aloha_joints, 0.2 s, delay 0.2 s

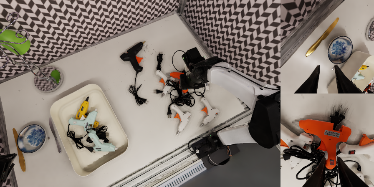R joints -3 92 56 -48 1 21, 289 -321 41, 10 -3 -99, -41 -91 -1, 29. L joints 38 97 75 -54 18 -10, 311 481 106, 35 -11 -93, 67 -67 33, 35. Camera 146 5 750, 28 -14 -95, -45 -90 0
[0.662, 1.701, 1.301, -0.949, 0.318, -0.183, 0.38, -0.049, 1.600, 0.986, -0.842, 0.016, 0.371, 0.31]

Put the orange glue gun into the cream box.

[0.662, 1.701, 1.301, -0.949, 0.318, -0.183, 0.38, -0.053, 1.647, 0.954, -0.777, 0.026, 0.365, 0.31]
